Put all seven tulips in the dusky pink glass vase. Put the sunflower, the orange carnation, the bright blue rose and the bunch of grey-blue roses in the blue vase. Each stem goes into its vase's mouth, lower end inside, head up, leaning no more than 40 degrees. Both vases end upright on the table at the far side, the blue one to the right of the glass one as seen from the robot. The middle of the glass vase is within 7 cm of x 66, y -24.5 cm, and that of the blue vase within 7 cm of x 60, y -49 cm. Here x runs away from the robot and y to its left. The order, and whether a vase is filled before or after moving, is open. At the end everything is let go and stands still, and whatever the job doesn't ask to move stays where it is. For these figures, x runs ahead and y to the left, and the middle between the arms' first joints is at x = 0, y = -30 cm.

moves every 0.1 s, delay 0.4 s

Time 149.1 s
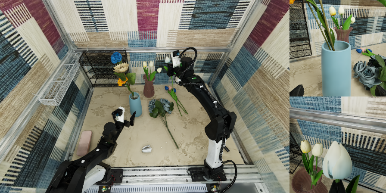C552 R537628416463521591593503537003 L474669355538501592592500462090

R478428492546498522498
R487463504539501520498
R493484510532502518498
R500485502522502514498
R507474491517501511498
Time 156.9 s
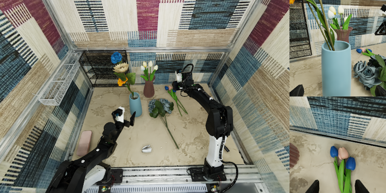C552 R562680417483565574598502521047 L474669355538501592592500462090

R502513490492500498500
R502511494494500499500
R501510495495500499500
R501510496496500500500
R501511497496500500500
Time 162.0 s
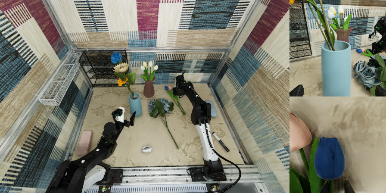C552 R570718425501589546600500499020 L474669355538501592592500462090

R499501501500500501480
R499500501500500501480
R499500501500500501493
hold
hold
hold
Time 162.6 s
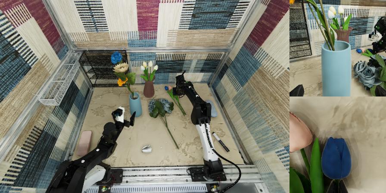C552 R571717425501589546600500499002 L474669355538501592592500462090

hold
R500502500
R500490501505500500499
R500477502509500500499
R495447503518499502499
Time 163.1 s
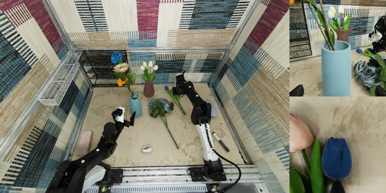C552 R571716425501588547600500499001 L474669355538501592592500462090

R490415509528498503499
R481397509532496505499
R473390508533495506499
R467396503531493507499
R463407496527492506499
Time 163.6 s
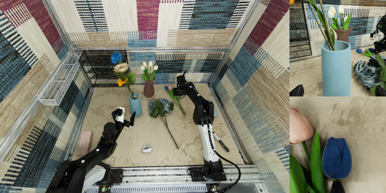C552 R571713422500587549600500499001 L474669355538501592592500462090

R462414492524492507499
R464414491524492507499
R464412489525492507499
R463410488526492508499
R460409486529491509499
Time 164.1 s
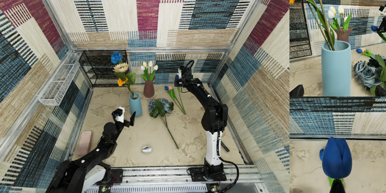C552 R563671422491563578600507506001 L474669355538501592592500462090

R458408485530490509499
R456408483533490510499
R455407481535489511499
R452406479538489511499
R451405476540488512499
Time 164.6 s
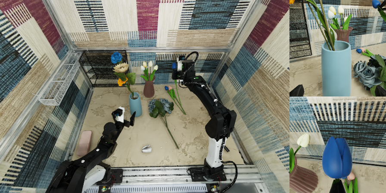C552 R550640417478537590598512518002 L474669355538501592592500462090

R451406475543489512499
R452406473545489513499
R459420480548491516499
R463436489550493519499
R474468501543496517499
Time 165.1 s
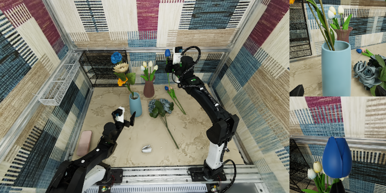C552 R532611411463498593592514537001 L474669355538501592592500462090

R481491506536499516499
R490496500525500511499
R497488490519500508499
R501482484513500505499
R501482484511500504499
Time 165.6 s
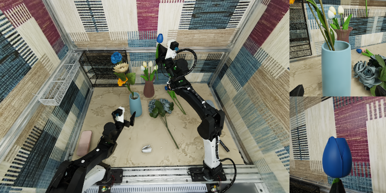C552 R519591411460451578586509550002 L474669355538501592592500462090

R498490489508500502499
R497494492505500501499
R496498494504500501499
R495502498
R496504501
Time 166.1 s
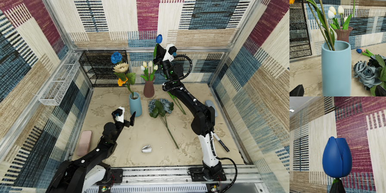C552 R518590411465437569586507551002 L474669355538501592592500462090

R497507504
R498508506
R498509506
R498507505
R500504503
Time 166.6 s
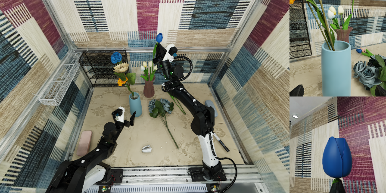C552 R518587408465432565586506552002 L474669355538501592592500462090

R500502502
R500502502
R500502502
R500502502
R500502502
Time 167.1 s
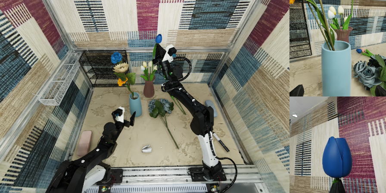C552 R517589409465433566586506551002 L474669355538501592592500462090

R500502502
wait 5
R498505504
R496511508502500501499
R493520514503500502499
R491526518504499503499
R490527518502499502499
R491524517501499501499
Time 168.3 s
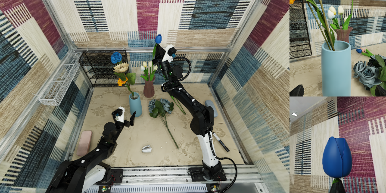C552 R517590410465434566586506551002 L474669355538501592592500462090

R493522514498500500499
R494522514497500499499
R493533514494500498499
R492544515494499497499
R492554516491499496499
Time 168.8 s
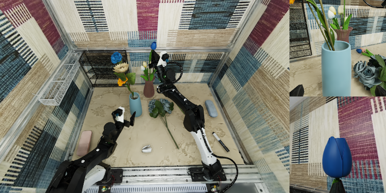C552 R511606420464436567586506551002 L474669355538501592592500462090

R492560516490499496499
R493561514488499497499
R496556511487499498499
R498545506491499499499
R501535503494500501499
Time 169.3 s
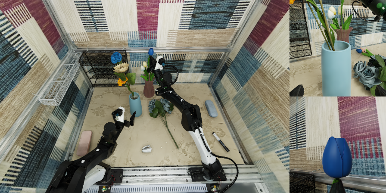C552 R508621426461444573586506551002 L474669355538501592592500462090

R502521500
R503515498501500503499
R503507498502500503499
R503502497502500503499
R503497497503500503499
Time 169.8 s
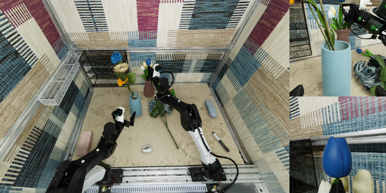C552 R506643430457460581586509550002 L474669355538501592592500462090

R504495496503500503499
R504496497503500503499
R503496497502500503499
R502497497502500503499
R502498498
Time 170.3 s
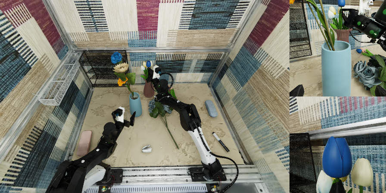C552 R506647430457460581586510550002 L474669355538501592592500462090

R501499499
hold
hold
hold
hold
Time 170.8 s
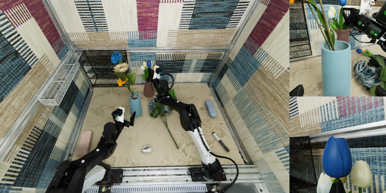C552 R507646429459457580586511550002 L474669355538501592592500462090

R500499500499500499540
R500496500499500499540
R500492500499500499533
R500486499500500499508
R505483489
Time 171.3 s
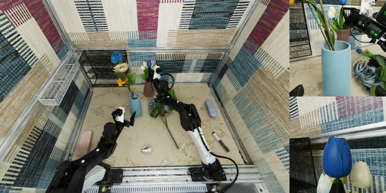C552 R507645429459457580586511550008 L474669355538501592592500462090

R510480479
R520471462
R528450447505500502500
R537444439504500502500
R542440437504500502500
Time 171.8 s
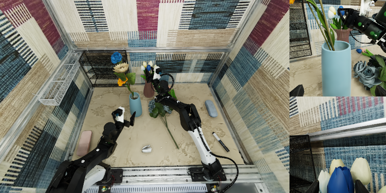C552 R507651429458462582586511549047 L474669355538501592592500462090

R548467456493501496500
R552497477481502490500
R554530501469503484500
R551557513460502480500
R544572515455501478500
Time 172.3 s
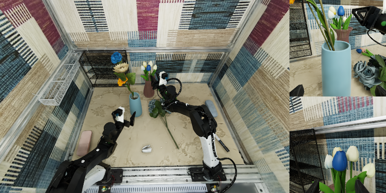C552 R519645408457470585587511548047 L474669355538501592592500462090

R539577512453499477500
R538568508455498478500
R539567507456498477500
R540578505454498477500
R541585500452498477500
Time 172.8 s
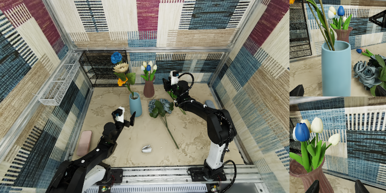C552 R541661413463517591593512536047 L474669355538501592592500462090

R538580494454498479500
R536569489457498480500
R529552484465498484500
R525539480471498487500
R518525475478497491500
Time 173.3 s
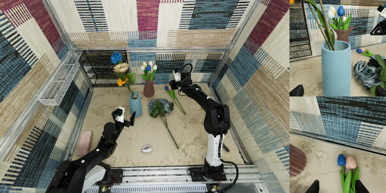C552 R556680422474560576596506529047 L474669355538501592592500462090

R511513478485497494500
R508506480490498496500
R505501485494498498500
R504500489496498498500
R503499490496498499500
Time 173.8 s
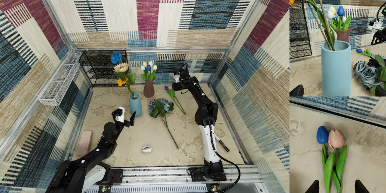C552 R565697422485585551596501528047 L474669355538501592592500462090

R503497491497498499500
R502496494
R501494497
R500493499
R499492501
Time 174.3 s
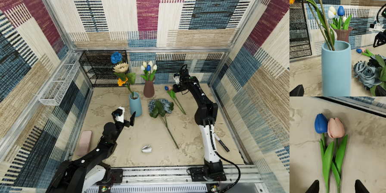C552 R566699419486588546596500529047 L474669355538501592592500462090

R499492501
R499492501
R498492502
R498492502
R499492502
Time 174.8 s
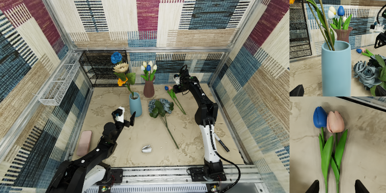C552 R566699418487589544596500529047 L474669355538501592592500462090

R499493502
R499494501
R500496501
hold
hold
R500503501
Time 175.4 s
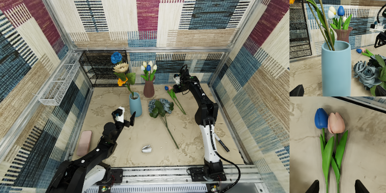C552 R566698418486588545595500530047 L474669355538501592592500462090

R500503501
R500502500
R500503500
R500502500
R500503500
R500502500
R500502500
R497509510503501501476
R493515520506501502476
R488529534509501503487
R484544543511501504500
R484558537507501503500
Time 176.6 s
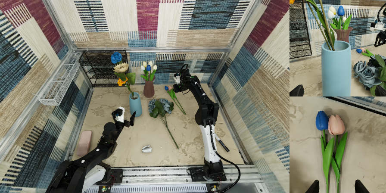C552 R566697418486587546595500530042 L474669355538501592592500462090

R487564525503501502500
R490548515
R491535509
R492528507
R492531503
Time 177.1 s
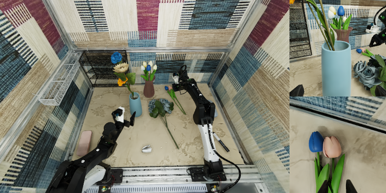C552 R564705429484581556596499528024 L474669355538501592592500462090

R492531501
R493531499497500500500
R493531497496499500500
R493530497496499500500
R493528497496500500500
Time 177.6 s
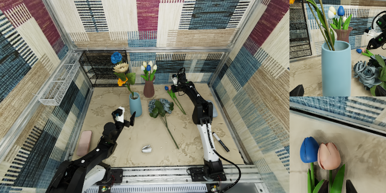C552 R564709433483578560596499528024 L474669355538501592592500462090

R493527497496500500500
R494526496496500500500
R496520496496500500500
R499509498
R501498501
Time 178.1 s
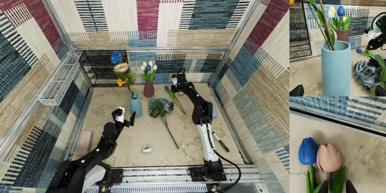C552 R563712433483578560596499528024 L474669355538501592592500462090

R501495502
R501495502
R501495501
R502497500
R502499499
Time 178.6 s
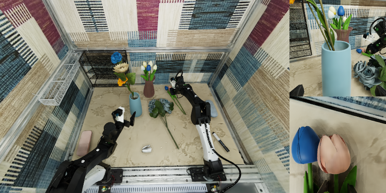C552 R562718432483581557596500528024 L474669355538501592592500462090

hold
hold
hold
hold
hold
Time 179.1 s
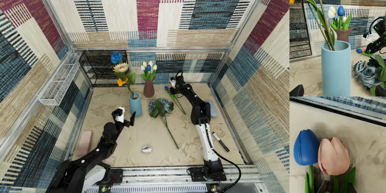C552 R562717433483580557596500528024 L474669355538501592592500462090

hold
R499500500501500500476
R500500500501500500476
R500500500501500500491
hold
hold
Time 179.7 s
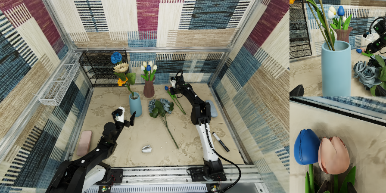C552 R562717432483580557596501528009 L474669355538501592592500462090

hold
R500500498
R500499498
R500485499504500501496
R500470501509500503496
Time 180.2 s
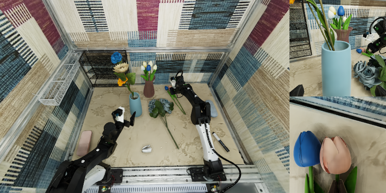C552 R561717433483579558596500528004 L474669355538501592592500462090

R496443501516499505496
R491415504523499508496
R483389505528498510496
R478370506532498512496
R473366502532497512496
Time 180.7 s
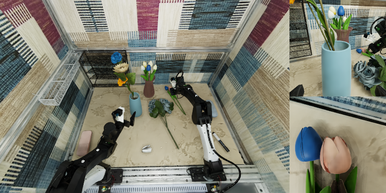C552 R562717431482579559596500528004 L474669355538501592592500462090

R470374496529496511496
R470385492526496511496
R473391489524497511496
R474394486524497511496
R475391484525497511496
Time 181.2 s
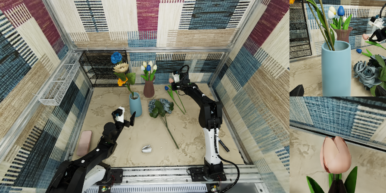C552 R556683428475559577595502530004 L474669355538501592592500462090

R473387481528497512496
R472385479529497512496
R471383476532497514496
R471382474534498515496
R472380471536498516496
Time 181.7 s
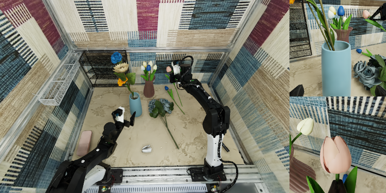C552 R546652423466538586593504535004 L474669355538501592592500462090

R472379468538498517496
R473380466540498518496
R474378465542498520496
R479389471547499523496
R484404478550500525496
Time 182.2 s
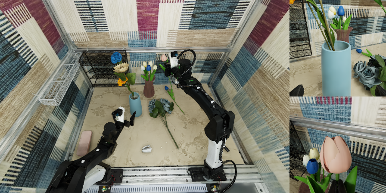C552 R531623415456506590590503543004 L474669355538501592592500462090

R492441493544502523496
R497473503536503520496
R503481500526503514496
R509474490519503511496
R513464482515503509496
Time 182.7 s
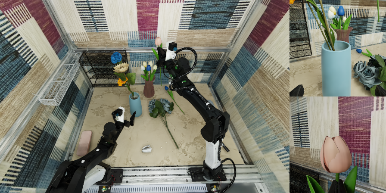C552 R518592409456455578587501550004 L474669355538501592592500462090

R514460480513503508496
R512467484511503506496
R509472487509502505496
R507479490507502504496
R503490495503501502496
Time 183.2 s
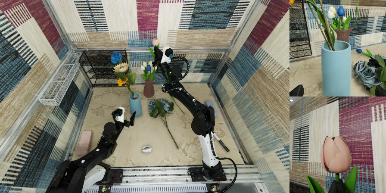C552 R516595413461441571587501549004 L474669355538501592592500462090

R500501500
R497506503
R497506503
R497506503
R498506504
